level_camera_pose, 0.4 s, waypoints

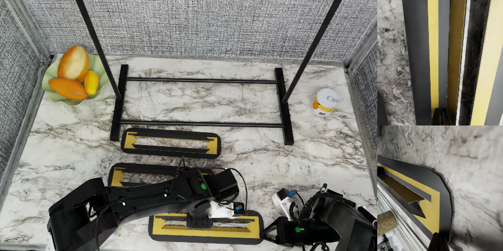R 212 879 158, -71 70 5, 70 71 -2, 0. L 39 876 207, 11 99 -1, -3 -1 -100, 0. Camera 893, 0 87 50, 100 0 0
R553720289429570505570571498000 L510719302511599499497499400000

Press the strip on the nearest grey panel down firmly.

R554722290432573505573568501000 L506725300503600497497497400000
